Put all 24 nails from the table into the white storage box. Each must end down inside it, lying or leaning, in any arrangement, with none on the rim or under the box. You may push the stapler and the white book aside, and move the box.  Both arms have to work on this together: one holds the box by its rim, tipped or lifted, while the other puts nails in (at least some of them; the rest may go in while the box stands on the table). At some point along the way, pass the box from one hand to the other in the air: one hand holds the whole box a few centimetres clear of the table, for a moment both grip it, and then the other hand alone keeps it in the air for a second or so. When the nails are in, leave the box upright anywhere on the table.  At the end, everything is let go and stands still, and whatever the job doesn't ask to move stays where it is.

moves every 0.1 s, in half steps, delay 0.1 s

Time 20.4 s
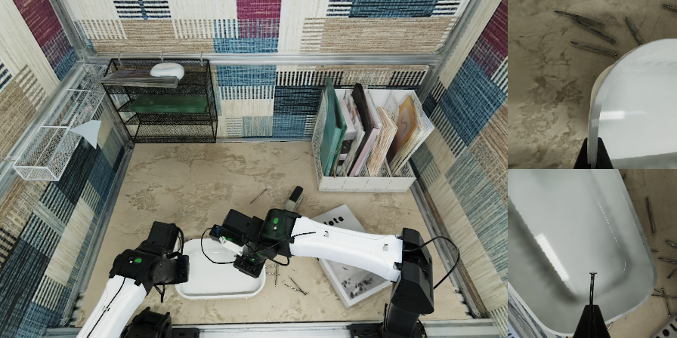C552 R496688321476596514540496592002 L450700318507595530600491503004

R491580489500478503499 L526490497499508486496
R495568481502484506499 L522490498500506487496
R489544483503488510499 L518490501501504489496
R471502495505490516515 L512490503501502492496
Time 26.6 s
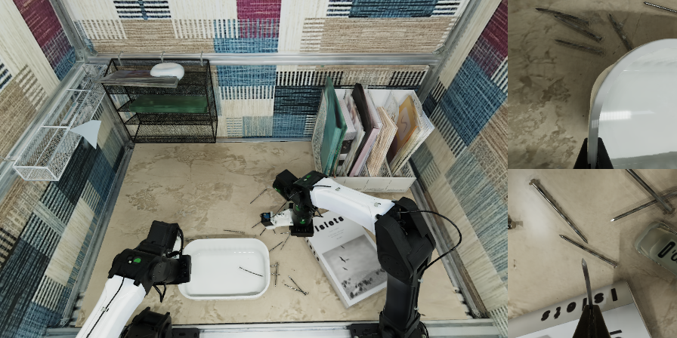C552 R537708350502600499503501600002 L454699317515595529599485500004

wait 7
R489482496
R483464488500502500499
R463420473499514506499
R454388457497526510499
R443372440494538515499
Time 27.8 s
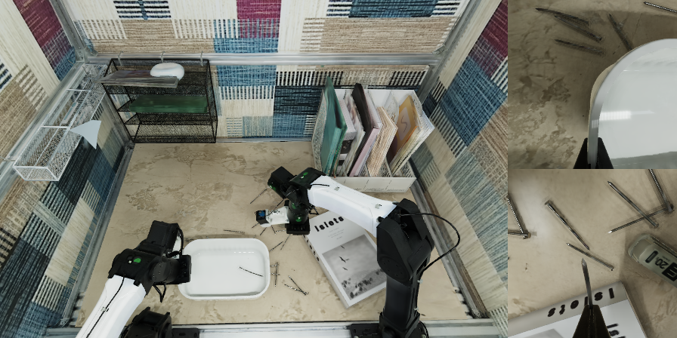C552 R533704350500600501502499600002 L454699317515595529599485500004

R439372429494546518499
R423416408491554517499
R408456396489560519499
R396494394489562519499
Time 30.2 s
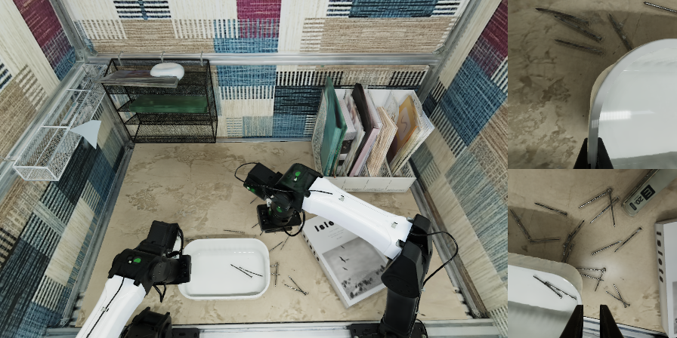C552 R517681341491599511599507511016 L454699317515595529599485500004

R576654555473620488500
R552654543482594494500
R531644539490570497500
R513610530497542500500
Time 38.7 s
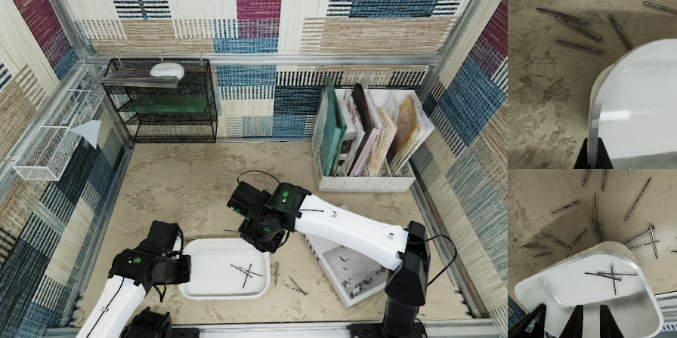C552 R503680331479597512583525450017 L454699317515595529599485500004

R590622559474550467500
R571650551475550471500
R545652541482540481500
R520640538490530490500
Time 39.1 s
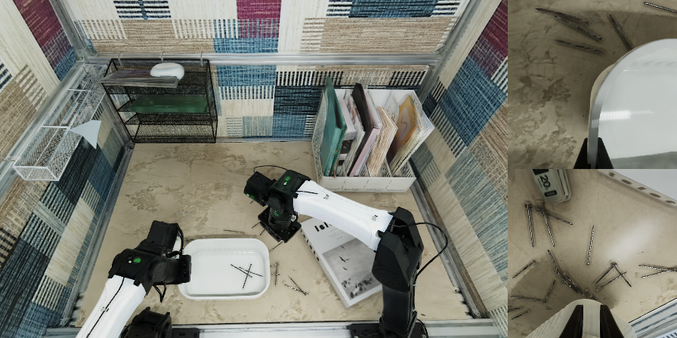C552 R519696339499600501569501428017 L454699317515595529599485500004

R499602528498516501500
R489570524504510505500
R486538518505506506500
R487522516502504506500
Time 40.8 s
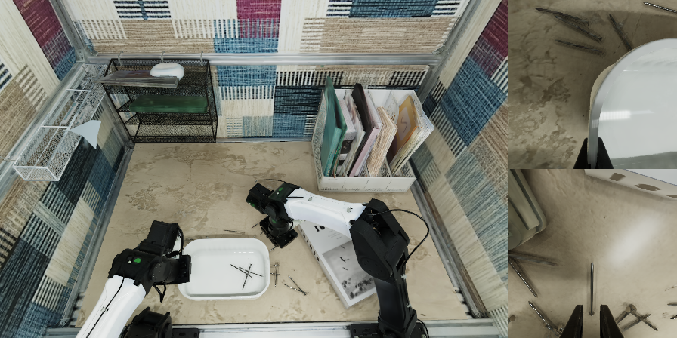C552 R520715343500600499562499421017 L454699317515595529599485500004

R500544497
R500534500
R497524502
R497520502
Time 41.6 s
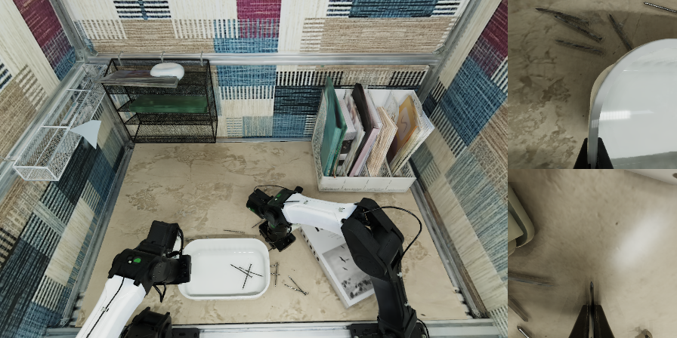C552 R519721344500600500562500421004 L454699317515595529599485500004

R508520494
R508488494
R507456492
R503418495
R500384497
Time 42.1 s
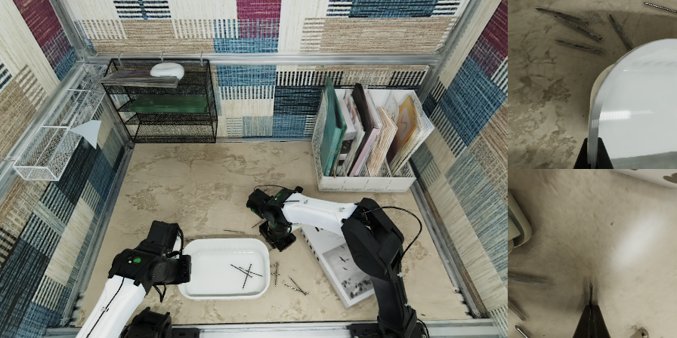C552 R520720344501600499562499421002 L454699317515595529599485500004

R502408496
R511444491
R516472488
R511482489
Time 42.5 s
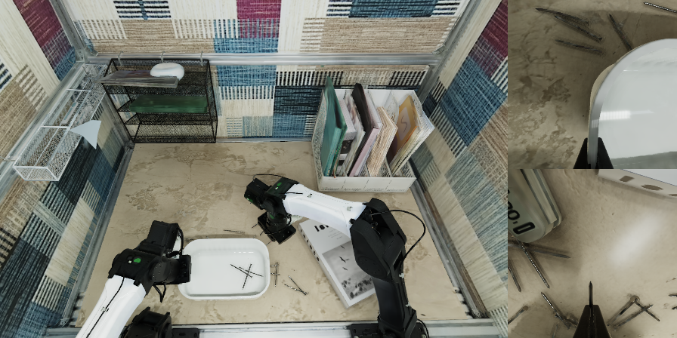C552 R519711345500600499562499421002 L454699317515595529599485500004

R508482491
R508482491
R508482494
R507482492
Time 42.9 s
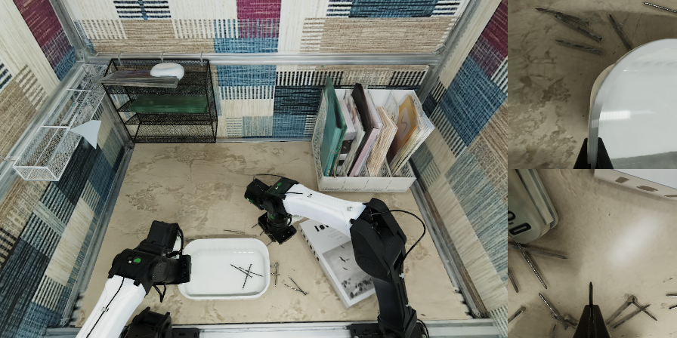C552 R519711344501600498561498421002 L454699317515595529599485500004

R507482492
R505484496
R503490498
hold
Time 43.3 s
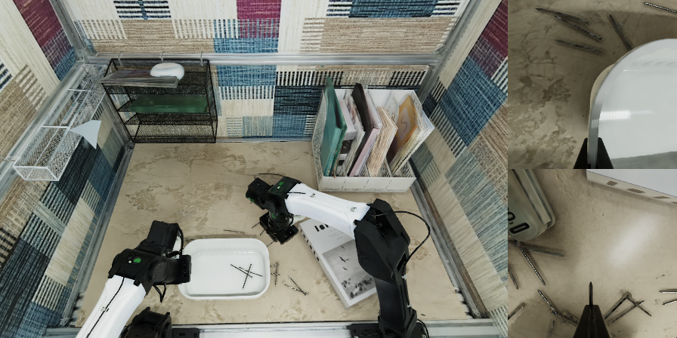C552 R520708344501600499561498421002 L454699317515595529599485500004

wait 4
R504480505503498500499
R506458508503496500499
R512410516511474501499
R514366524521452504499
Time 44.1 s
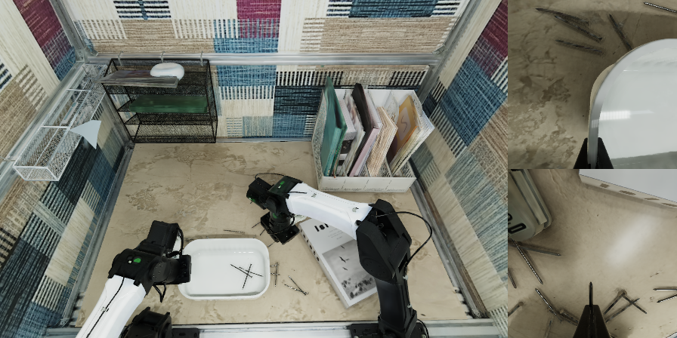C552 R521706343502600498562497422002 L454699317515595529599485500004

R493362508528434506499
R478380485532426505499
R442432446532412505499
R407472418535400508499
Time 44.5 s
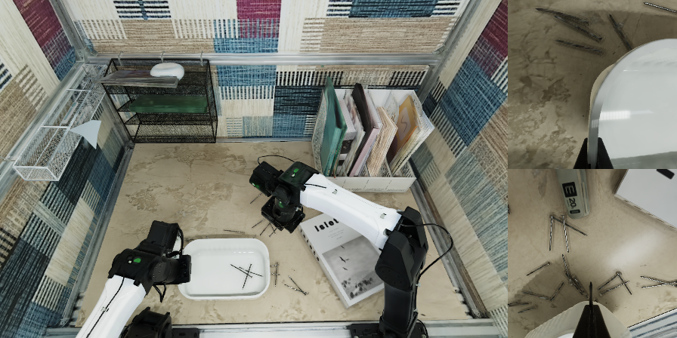C552 R519687343494599510580511441002 L454699317515595529599485500004

R386494407535396516499
R374498414535396526499
R375512435533408532499
R382528447530418535499
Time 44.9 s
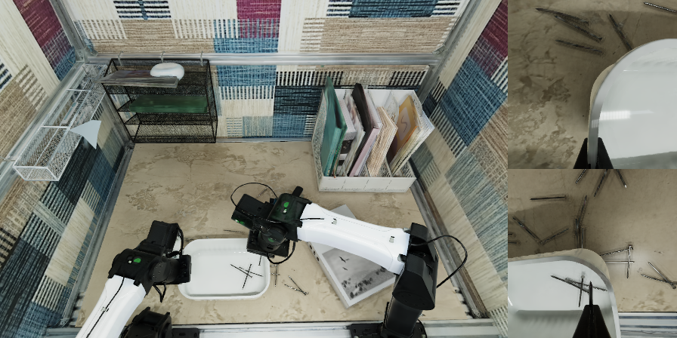C552 R506687325483597515598518490002 L454699317515595529599485500004

R407558469522436531499
R422576485516450530499
R436560499514468527499
R439538507511480524499
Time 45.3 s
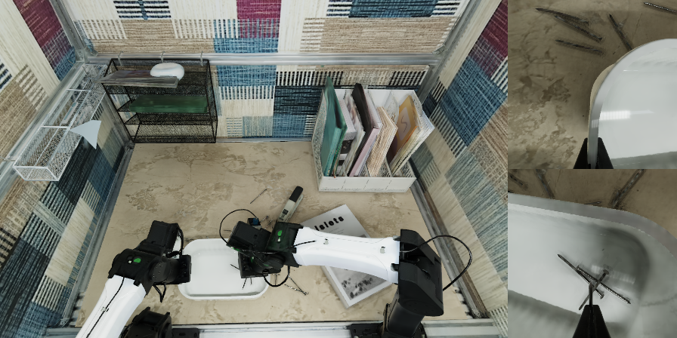C552 R499698318473595514595524518002 L454699317515595529599485500004

R442510510510486523523
R451502508509490518523
R477486503506490511517
R498466497505490506500
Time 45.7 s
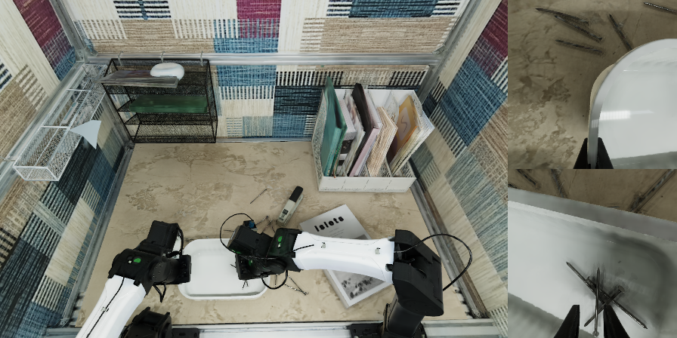C552 R495702318465593515592531524023 L454699317515595529599485500004

R530420489510476500500
R559374484518462494500
R595370479525450490500
R618388476530442487500
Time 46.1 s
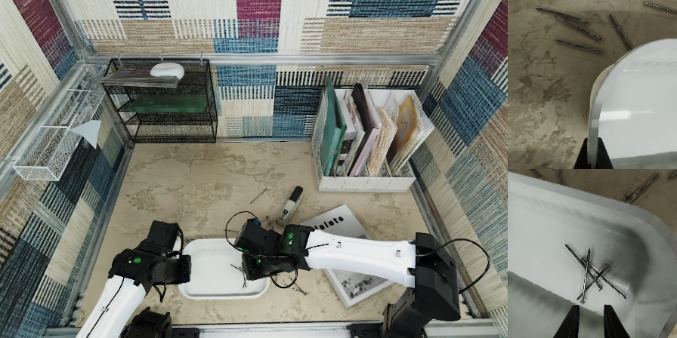C552 R502692316466593515590528534023 L454699317515595529599485500004

R638470475534438481500
R643540474536436474500
R623610482537438473500
R591634492539438482500
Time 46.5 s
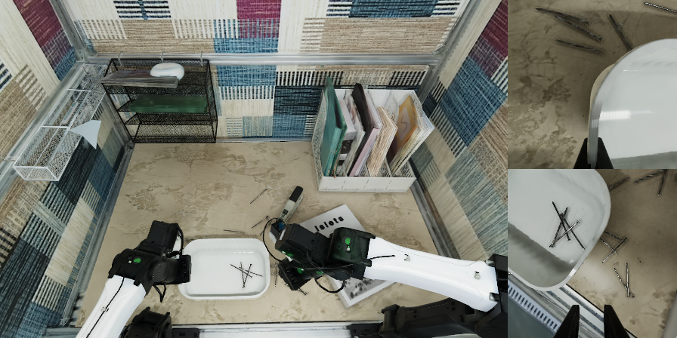C552 R522684311466592518580519557023 L454699317515595529599485500004

R548628506536448494500
R514610517532460505500
R475566527525474516500
R459538529520484520500
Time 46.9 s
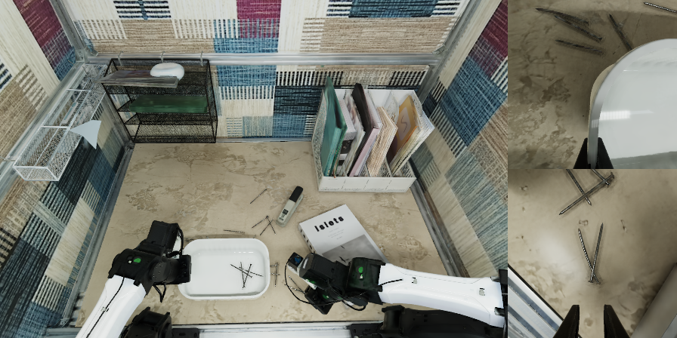C552 R542711306476595519563500577023 L454699317515595529599485500004

R451504531519490521500
R456494525515492516500
R466492522511494511500
R474494515509496508500
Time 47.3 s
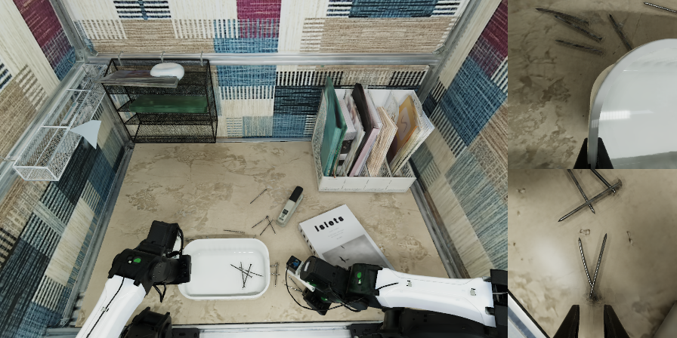C552 R539714308470593523560500580023 L454699317515595529599485500004

R478496514508496507500
R480496513507496505500
R483498511505498503500
R488498507
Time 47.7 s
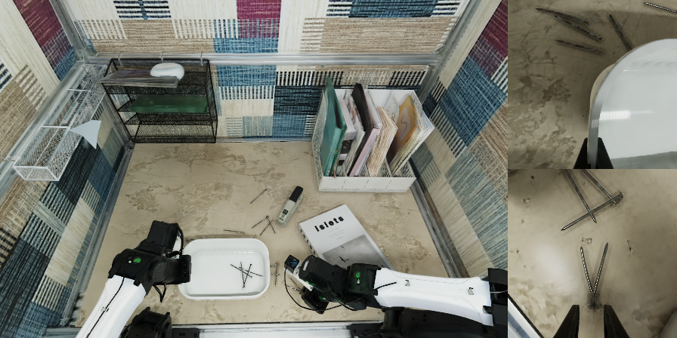C552 R538714309468592524559499581023 L454699317515595529599485500004

R491496505
R495494504
R498496501
hold
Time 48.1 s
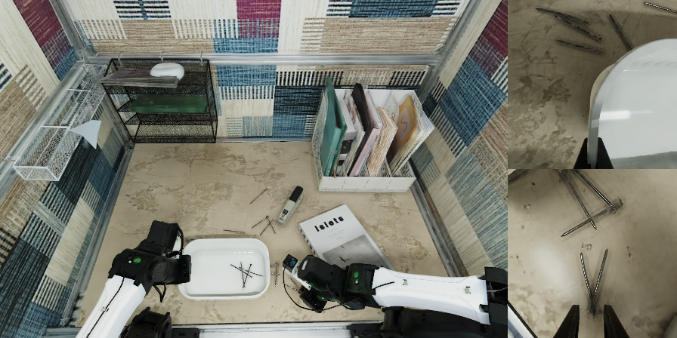C552 R537714310467591525559498581023 L454699317515595529599485500004

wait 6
R498516504
R497534505
R495542504
R500548500
R502538499
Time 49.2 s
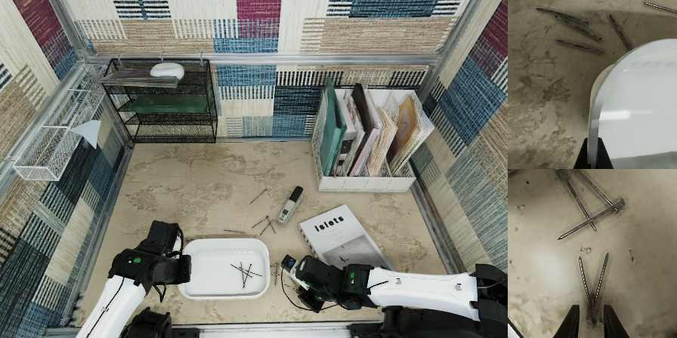C552 R536717310468591526559498581023 L454699317515595529599485500004

R500530500
R500528500
R503528498
R505526496498500501492
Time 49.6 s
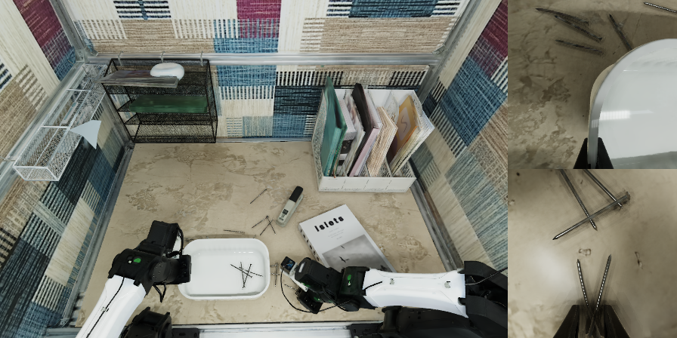C552 R535721311467591526559499581023 L454699317515595529599485500004

R508524497497500500492
R511524494498500497479
R514524492496500495484
R517524489495498494495
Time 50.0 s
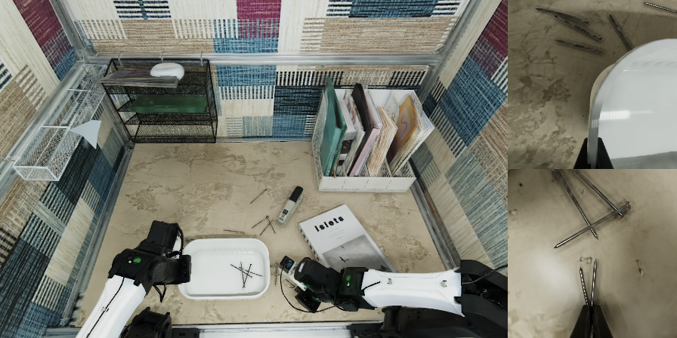C552 R534721312464589527559499580004 L454699317515595529599485500004

R521526488495498491500
R521526488495498491500
R521526488495498491500
R523502487495500491499
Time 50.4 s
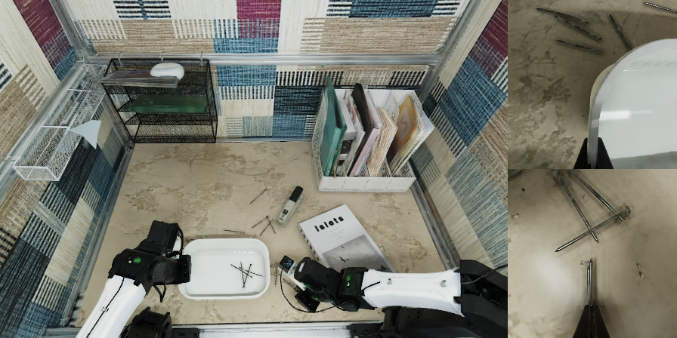C552 R533721312463589528559500580002 L454699317515595529599485500004

R523478487495500491499
R523448487494500489499
R515418493495500494499
R502410499
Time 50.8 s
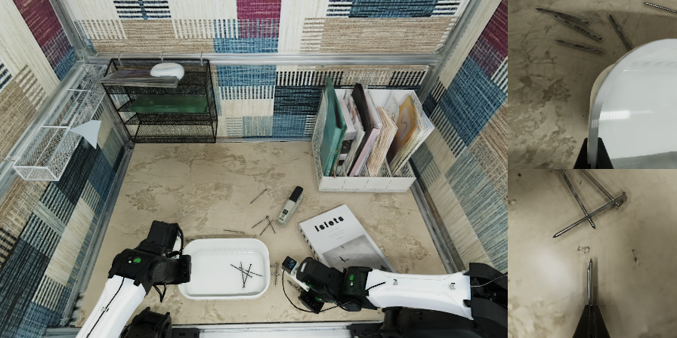C552 R536718311467591526559499581002 L454699317515595529599485500004

R503422498
R509466493
R509496493
R503500495
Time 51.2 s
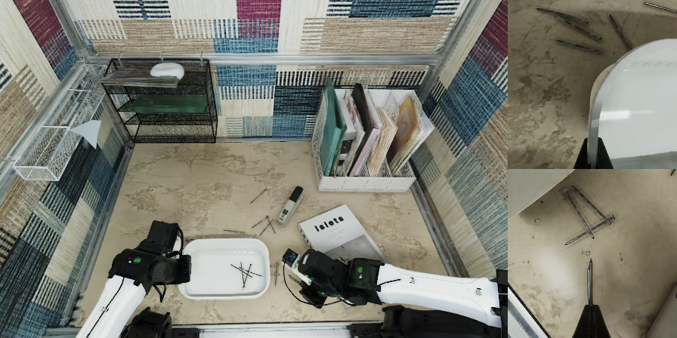C552 R536708311466590526559499581002 L454699317515595529599485500004

hold
hold
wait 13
R496472501
R494448502498502501499
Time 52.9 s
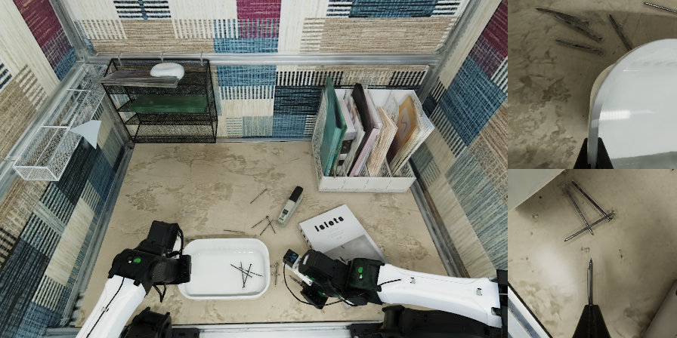C552 R537708311467591526559498581002 L454699317515595529599485500004

R487394503494510505499
R486354501489516506499
R464366503482520504499
R447400504477522500499
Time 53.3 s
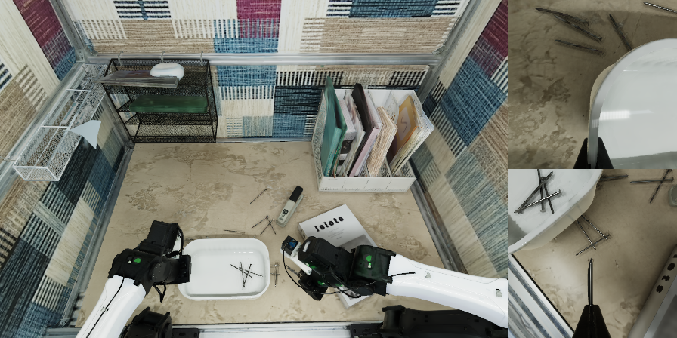C552 R531689313462589527563503578002 L454699317515595529599485500004

R407470507471524495499
R372510512469526496499
R354552515471528502499
R352578519475528510499
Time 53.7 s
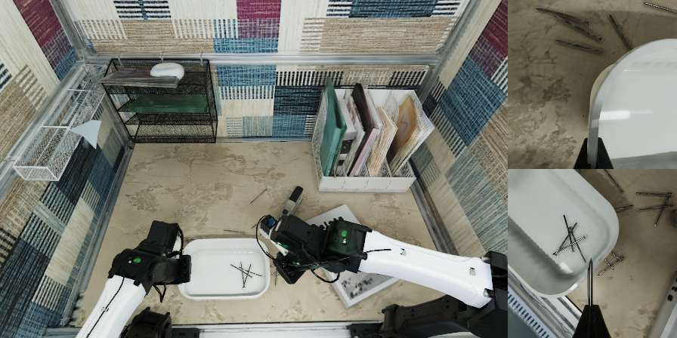C552 R515681316464591520571512569002 L454699317515595529599485500004

R377598518483524514499
R391604517490518516499
R413578512495512517499
R435560508498506514499
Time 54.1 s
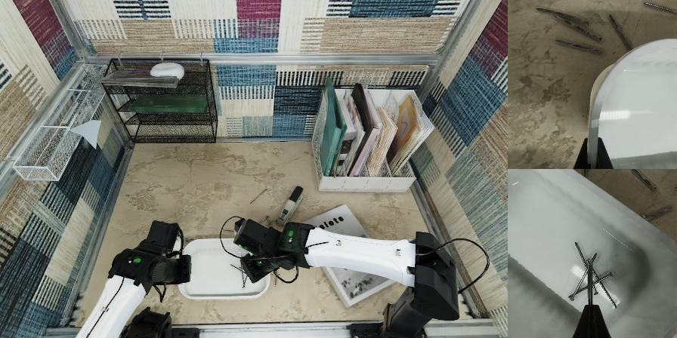C552 R498696318465593515578520559002 L454699317515595529599485500004

R460540504499502508529
R474526500501500504529
R492502496500506500534
R503482495500510497515
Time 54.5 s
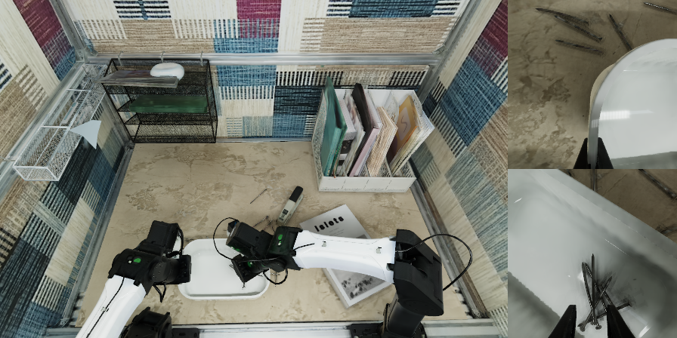C552 R493700320461591515579524557032 L454699317515595529599485500004

R523440494497536490508
R539400498496562482500
R557398501495572481500
R581424500493574478500
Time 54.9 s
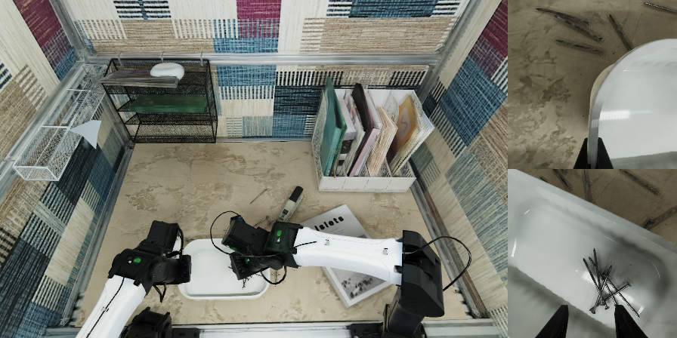C552 R493690319465592519587524542043 L454699317515595529599485500004

R617478497491568472500
R632504496489564470500
R607516497494546479500
R580526501499528486500
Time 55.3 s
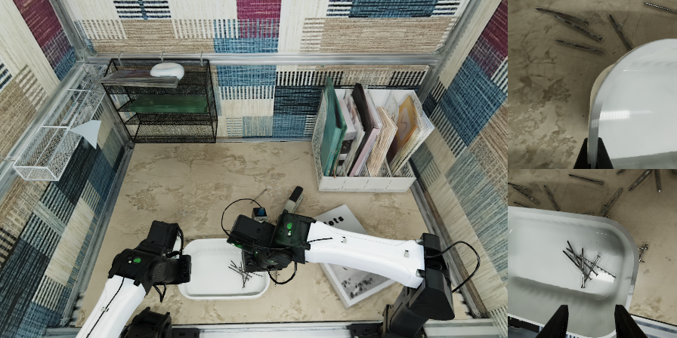C552 R505683317479595522597519512043 L454699317515595529599485500004

R548524506501516489500
R526520507504508492500
R515510509505504493500
R512510509505504493500
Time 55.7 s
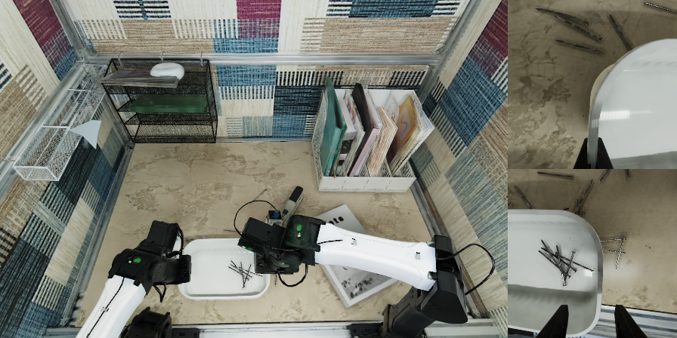C552 R512685316484596521599516504043 L454699317515595529599485500004

R512508509506502495500
R512508509506502495500
R511506507506502495500
R505502506
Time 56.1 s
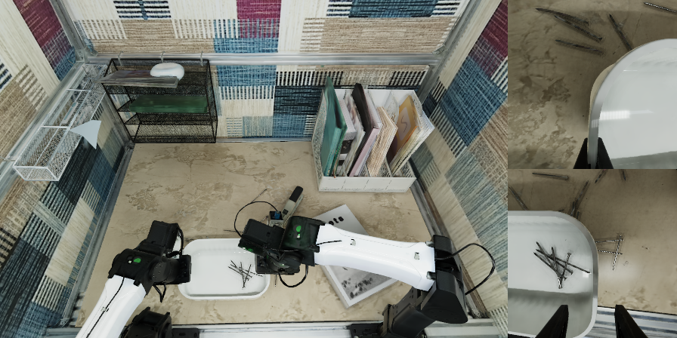C552 R513686317486596522599514503043 L454699317515595529599485500004

R501498504
hold
hold
hold
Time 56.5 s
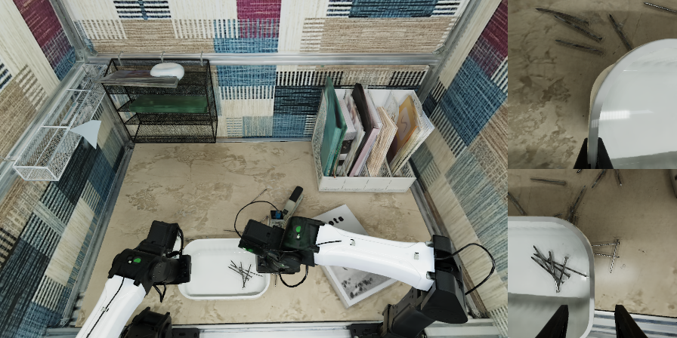C552 R513686318487596524599513503043 L454699317515595529599485500004

hold
R494520499
R489538499498498501500
R486562498
R480574500
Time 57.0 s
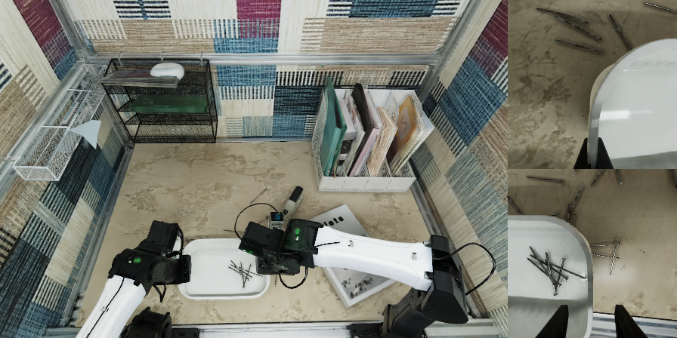C552 R513688318487596524599513503043 L454699317515595529599485500004

R477572500
R476564501
R478544502
R482528499
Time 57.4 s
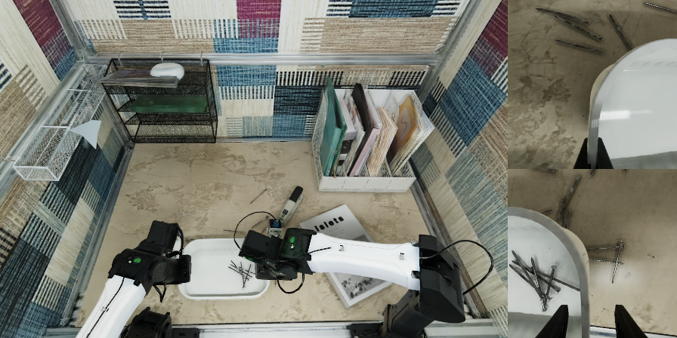C552 R513698318487596525599513503043 L454699317515595529599485500004

R486518498
R490518497
R495514497
R496510495496498495500
